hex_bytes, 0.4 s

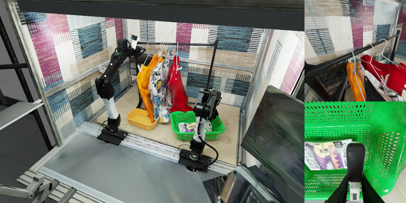R 405 854 1087, 0 99 12, 100 0 -2, 25. L -75 424 1409, 72 2 69, 68 12 -72, 35. Camera 969, 0 53 85, 100 0 0

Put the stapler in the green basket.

7F193E9CE81A8257FCD828008008008008008009BB
